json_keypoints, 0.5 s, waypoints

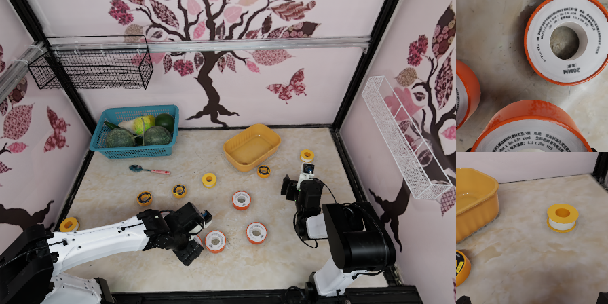R 385 -320 96, 93 -14 -34, -16 -99 -4, 88. L 162 69 68, 18 -20 -96, -74 -67 0, 68. Camera -131 -61 875, 64 0 -76, -2 -100 -2
{"right": {"points": [273.4, -303.7, 137.2, 393.4, -266.6, 98.0, 376.3, -373.4, 93.9]}, "left": {"points": [141.0, 92.1, 183.3, 129.7, 39.3, 67.5, 194.8, 97.9, 67.6]}}

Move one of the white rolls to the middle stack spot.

{"right": {"points": [273.4, -303.7, 137.3, 393.5, -266.7, 98.1, 376.3, -373.4, 93.9]}, "left": {"points": [163.2, 43.3, 205.2, 147.1, -2.4, 88.7, 211.8, 40.5, 88.8]}}
